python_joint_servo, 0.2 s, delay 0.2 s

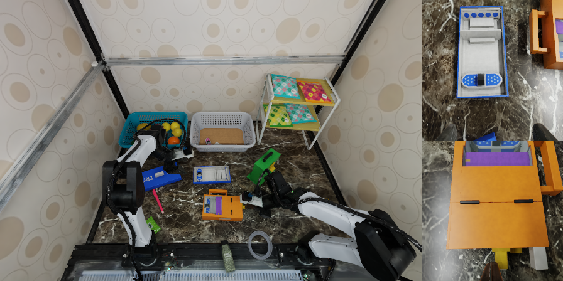R joints 31 70 28 -19 -32 -50, 173 -100 60, 7 66 -75, 100 -6 4, 0. L joints -2 105 81 -65 40 88, 341 186 129, -1 -64 -77, -100 -1 2, 65. Camera -122 65 875, 64 0 -77, 0 -100 0
right.servo_j([0.541, 1.219, 0.482, -0.337, -0.551, -0.864])
right.gripper.move(0.000)
left.servo_j([-0.033, 1.828, 1.416, -1.137, 0.690, 1.529])
left.gripper.move(0.065)

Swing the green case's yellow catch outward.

right.servo_j([0.480, 1.098, 0.558, -0.632, -0.570, -0.941])
left.gripper.move(0.066)
